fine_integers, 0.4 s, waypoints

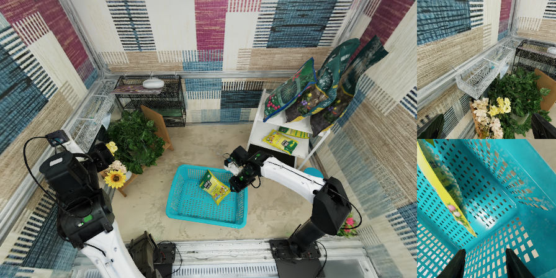R 241 -73 112, 0 25 -97, 56 -80 -21, 46. L 210 428 475, 83 52 -21, 53 -85 0, 94. Camera -98 60 895, 63 -1 -78, -3 -100 -1
24107,-7268,11182,-27706,-8423,-1142,4637,21016,42763,47468,-21218,-6024,-17124,9360

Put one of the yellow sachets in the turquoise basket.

24958,-5491,11982,-25849,-10696,-1929,4649,20990,42675,47496,-21276,-5969,-17109,9360
